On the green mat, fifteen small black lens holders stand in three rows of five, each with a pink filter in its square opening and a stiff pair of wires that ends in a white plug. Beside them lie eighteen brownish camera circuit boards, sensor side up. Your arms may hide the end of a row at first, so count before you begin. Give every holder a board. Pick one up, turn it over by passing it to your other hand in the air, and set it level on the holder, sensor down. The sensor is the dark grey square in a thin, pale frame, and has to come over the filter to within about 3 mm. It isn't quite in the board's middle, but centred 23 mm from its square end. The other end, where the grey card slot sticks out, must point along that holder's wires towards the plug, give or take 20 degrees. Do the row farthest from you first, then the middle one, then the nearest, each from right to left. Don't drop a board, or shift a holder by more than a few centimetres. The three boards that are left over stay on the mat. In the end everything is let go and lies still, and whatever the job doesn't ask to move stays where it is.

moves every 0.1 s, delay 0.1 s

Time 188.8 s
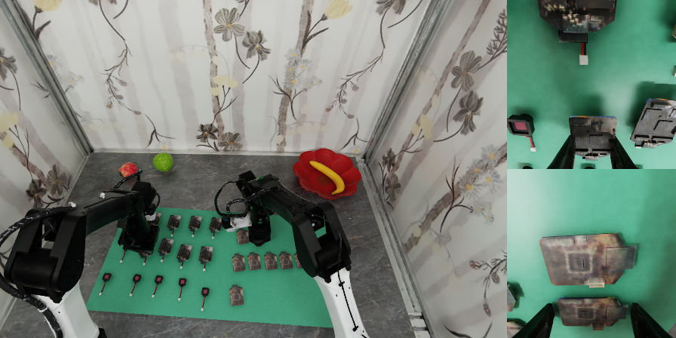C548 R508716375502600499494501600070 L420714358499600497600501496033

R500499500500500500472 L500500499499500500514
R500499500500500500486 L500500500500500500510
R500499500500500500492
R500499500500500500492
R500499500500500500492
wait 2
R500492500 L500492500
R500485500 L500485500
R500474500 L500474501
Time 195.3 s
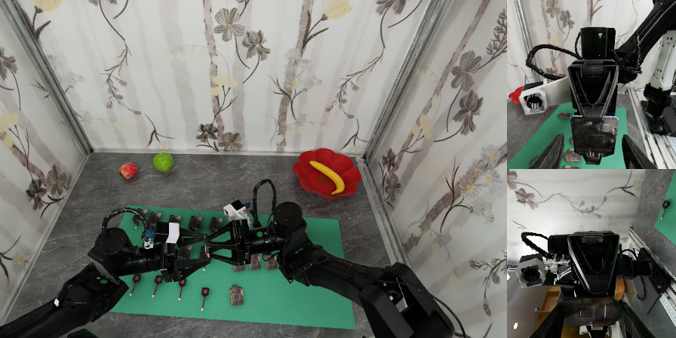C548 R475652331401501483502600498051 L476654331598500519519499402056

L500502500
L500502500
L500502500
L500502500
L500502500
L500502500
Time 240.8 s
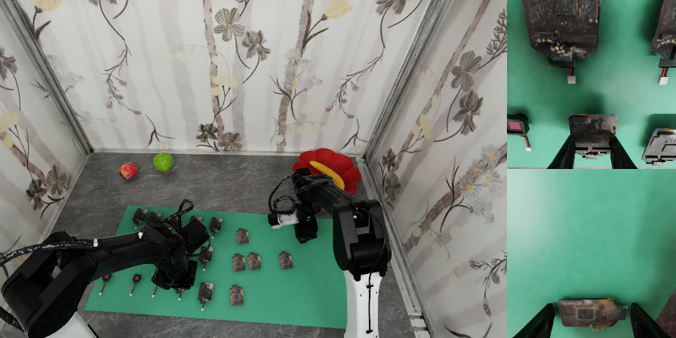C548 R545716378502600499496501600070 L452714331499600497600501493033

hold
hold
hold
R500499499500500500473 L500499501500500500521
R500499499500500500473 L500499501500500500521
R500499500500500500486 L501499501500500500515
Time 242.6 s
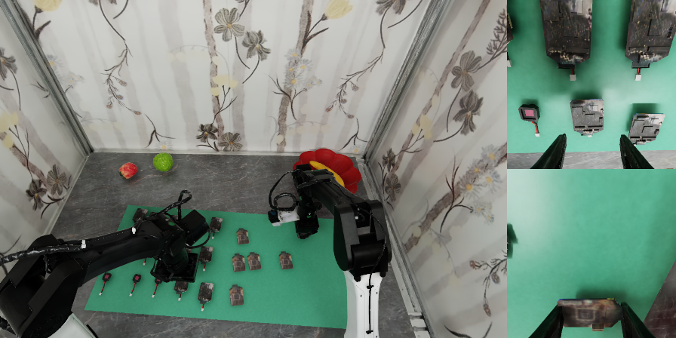C548 R544710377499600497499503600051 L453704334505600501600495492052

R483457491506521518490 L501482493508509480530
R477458486505522520490 L508481496510511479516
R472458486504522522490 L511478499513512478500
R469459486503522523490 L514476499514513477500
R465459487503522524490 L515475500515514477500
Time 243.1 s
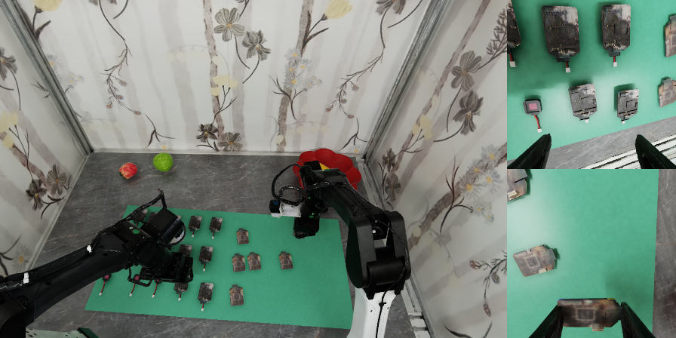C548 R538698370481598502524503597051 L452697332528595510595474481082

R464460486502521525490 L516475500516514478500
R462460486501520526490 L517475500518515478500
R460460486500518527490 L518474501519515479500
R459460486500518528490 L518473502520515479500
R459460485498516529490 L519471502521515479500
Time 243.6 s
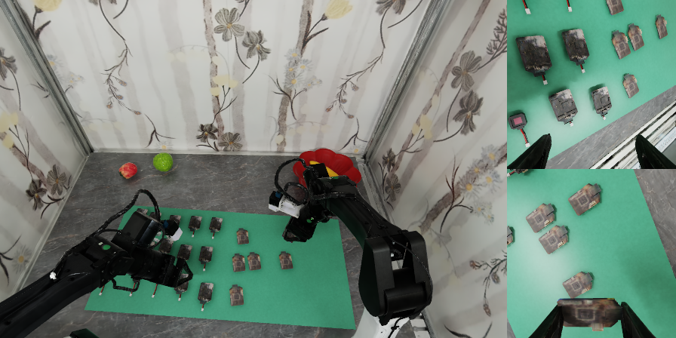C548 R528689361459591506546515588051 L455689331552583520583457463082

R458459485497515529490 L519471502522515480500
R458457487496514530490 L519469502523515480500
R458457486495513530490 L519468502524515481500
R458457485494511530490 L519467502525515481500
R458456485493510531490 L519466502526516482500
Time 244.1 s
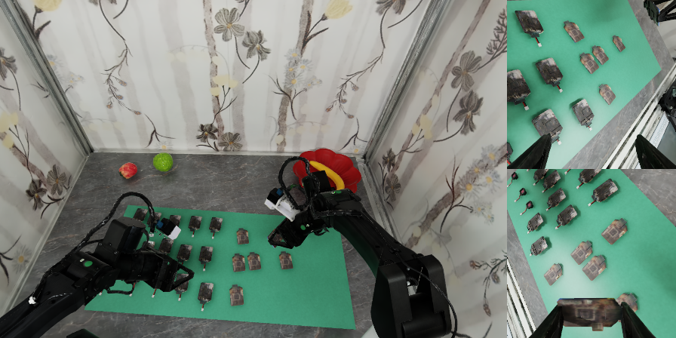C548 R516680353437577508555537574051 L459681331570566527567452443082

R458455484492508531490 L519465502528516482500
R459454484492507531490 L519464501529515483500
R459453484491506531490 L519463500530515484500
R459452484490504531490 L518461500530515484500
R459451484490502530490 L518460500531515484500
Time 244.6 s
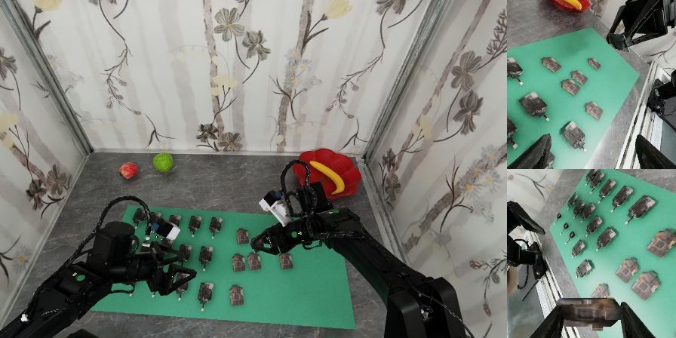C548 R503673344418558505549565558051 L464673331584546530550459424082

R460449483489501530490 L517461499532514485500
R460448482489499529490 L517460498533514486500
R461447482488498529490 L516459498534514486500
R463447484488496529490 L516459497534514487500
R468449485489496527490 L515464495533513488500
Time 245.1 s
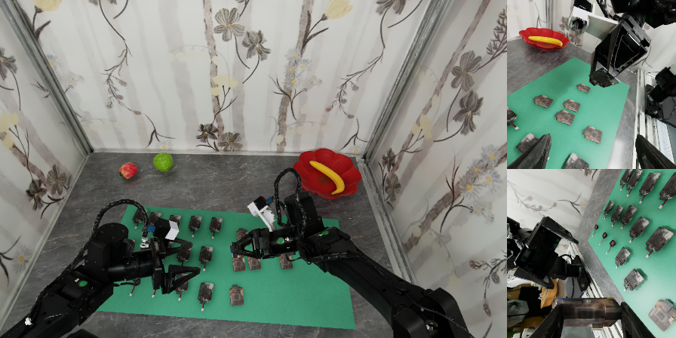C548 R489666336406535498532587537051 L468665332592526528534477409082

R477453490495496523490 L512470494527511490500
R480456492495494521490 L510473494527510491500
R482460493494493520490 L509475494527510491500
R485467493495492517490 L508478493525509492500
R487472492495492516490 L507480492525509492500
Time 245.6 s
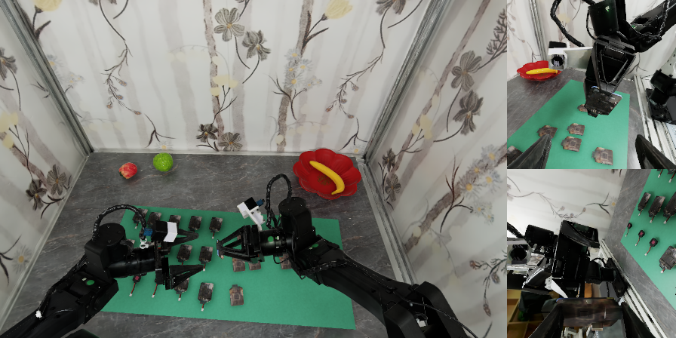C548 R481659333402516491514597519051 L471660333596513524525495403082

R489472492495491516490 L507480492526509492500
R492473493500493514490 L505482492522507493500
R494475494504495511490 L506484492517505494500
R494475494508496509490 L506484492513504495500
R493477494509497508490 L507487493511503496500
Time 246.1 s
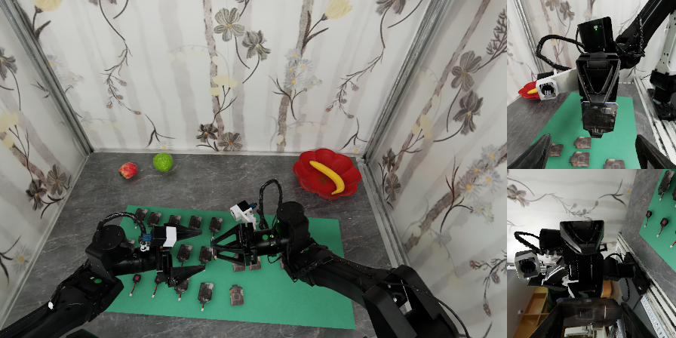C548 R478657332401506485505600508051 L473657333598505520520509402082

R493480495509497507490 L508490495509502497500
R493481497509498507490 L507489496508502497500
R493481499509499507490 L506489497508501497500
R493481500510499507490 L505487498508500496473
R493480501510500507490 L505485498509500496473
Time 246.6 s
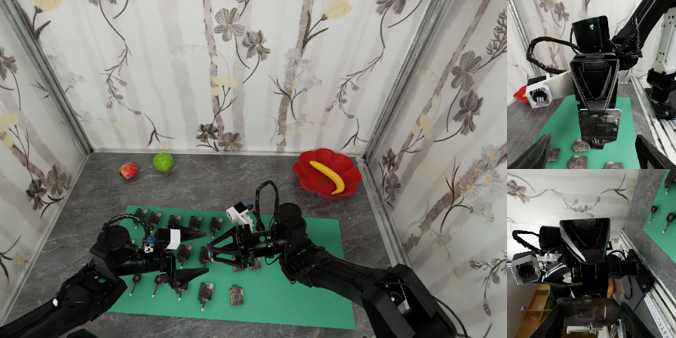C548 R477657330402506482505600506051 L475658332598506518517509402071

R495479502510500507490 L504485498508500496485
R495478502511500507490 L503485498508500496500
R496478502511500507490 L502485498508500496500
R496478502511500507490 L502485498508501496500
R496478503511500507490 L502485498508501496500
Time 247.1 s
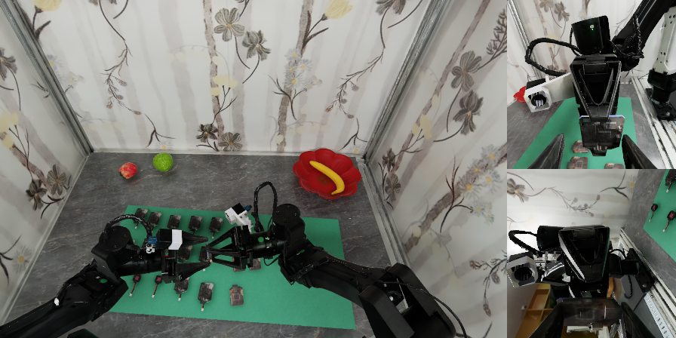C548 R476657330402506482505600506051 L476658332598505518518510402056

R496478503511500507490 L502486498507501496500
R497480502510500507490 L501489498506500497500
R498485501508500506490 L500493499504500498500
R499491501506500504490 L500496500
R500495501503501502490
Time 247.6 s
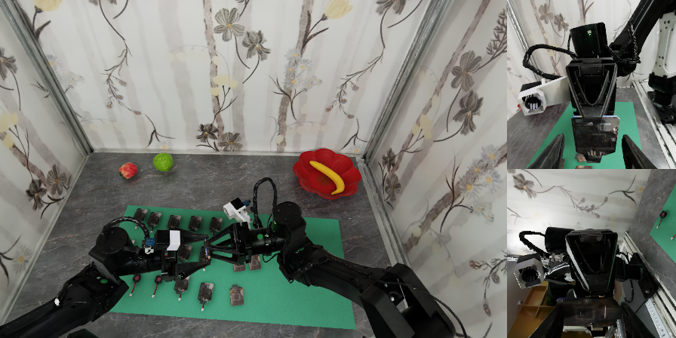C548 R475653331402502482499599514051 L477655331598501518517516403056

R500498501
hold
hold
hold
hold
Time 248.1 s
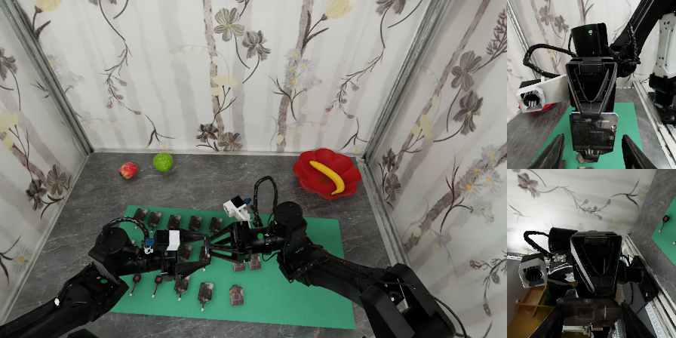C548 R475652331401501483499599516051 L476655331598501518517516403056

L499501500499500500468
L499501500499500500468
L500501500499500500483
L500501499499500500492
L500501499499500500492
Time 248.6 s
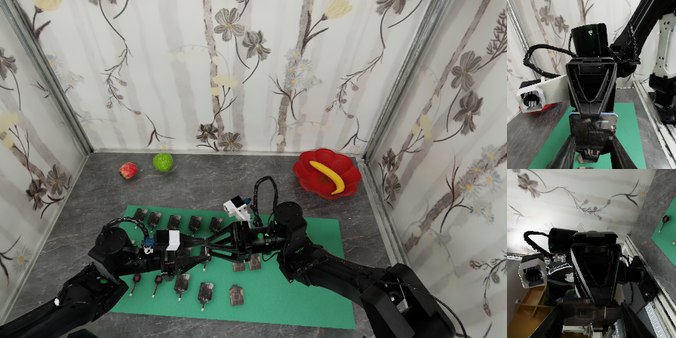C548 R475652331401501483499599516051 L476655331598501518517516403033

L499501500499500500492
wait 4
R500501499500499500525
R500501499500499500525
R500501499500500500517
L501502499
L501502499
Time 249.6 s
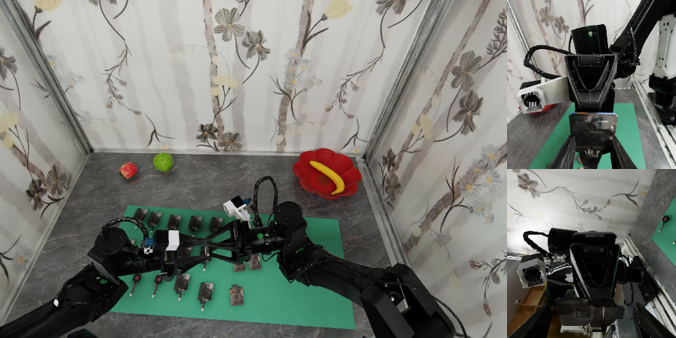C548 R475652331401501483499599516075 L476654331598500518517516403033

L500502500
R506501501 L494502499
R511500502 L489502498
R515501503506504497500 L486504497494497503490
R518501503512509494500 L485505497487494505490
R521504505517512490500 L483509497481492507490
R522513508518513487500 L480514500478491508490
R522526514517513483494 L478518503476489509490
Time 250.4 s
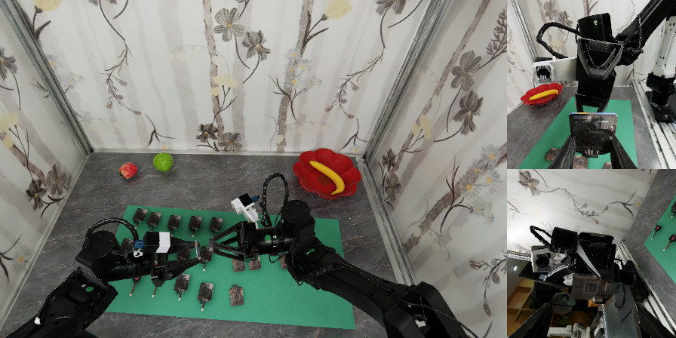C548 R481649330401508492505595532075 L470655329597506523522507403033

R522533517517513480494 L477520503476488509490
R521533517517510478500 L477521502476488509490
R520528516519506478500 L477522502476488509490
R519525516520503478500 L477523501477488510490
R519526515520502477500 L478524500477489511490
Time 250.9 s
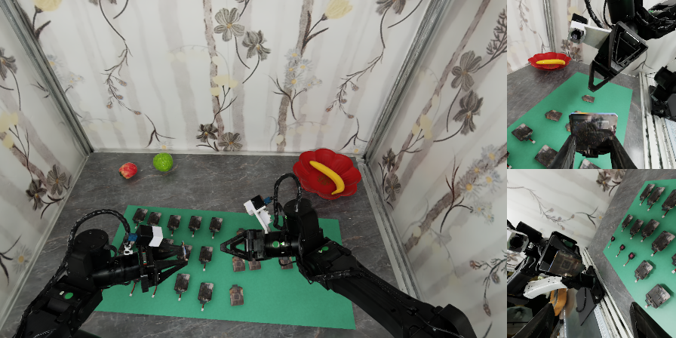C548 R487660336406532507532582548070 L461662330591524534538484409033

R518528514519500476500 L478524499479489511490
R517529514517498476500 L478524498480489511490
R516531515516496475500 L479525498481489512490
R516534515515495475500 L479525498481489513490
R516535513513493475500 L480523498483490513490
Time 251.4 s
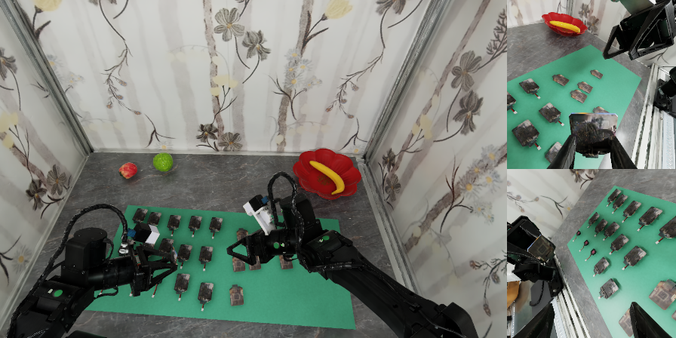C548 R492669340418555515550556566070 L453671329582544538553469421033

R516533512512491475500 L479525499483489514490
R514531512512489475500 L479526499482489514490
R514531511511488475500 L479525499483489515490
R514532510510487475500 L479524500483489515490
R513533509508485475500 L480524499484489515490
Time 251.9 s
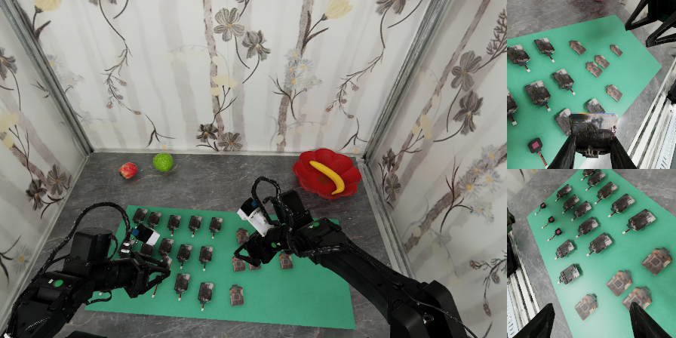C548 R497680345435574517554529579070 L447681329568564536568463437033

R511533507507483476500 L480525499483489516490
R511532507506483476500 L481524499484489516490
R512532505505482477500 L482524499484490516490
R512532505503482477500 L482524499485490517490
R512532504502481477500 L483524499485490517490
